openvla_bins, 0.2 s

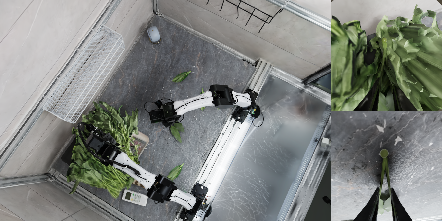R 25 56 1307, 3 22 97, 79 -60 11, 25. L -322 145 1158, -39 -15 91, 76 -62 22, 26. Camera 1312, 0 -22 -98

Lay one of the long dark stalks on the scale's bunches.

128 128 128 128 128 128 58 127 127 129 130 128 129 60
